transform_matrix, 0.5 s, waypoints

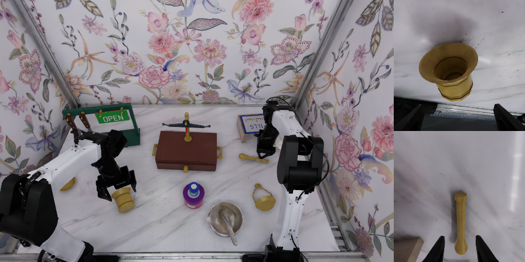R 410 -327 60, 1 4 -100, -98 21 -1, 37. L 214 207 96, -21 -14 -97, 39 -92 5, 83. Camera -144 -53 865, 64 0 -77, -1 -100 0
right matrix: -0.213 -0.977 0.015 0.410 -0.976 0.213 0.037 -0.327 -0.040 -0.007 -0.999 0.060; gripper: 0.037
left matrix: 0.896 0.391 -0.211 0.214 0.367 -0.919 -0.144 0.207 -0.250 0.051 -0.967 0.096; gripper: 0.083

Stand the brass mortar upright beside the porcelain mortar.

right matrix: -0.213 -0.977 0.015 0.410 -0.976 0.214 0.036 -0.328 -0.039 -0.007 -0.999 0.060; gripper: 0.036
left matrix: 0.845 0.486 -0.224 0.219 0.471 -0.874 -0.120 0.219 -0.254 -0.004 -0.967 0.079; gripper: 0.084
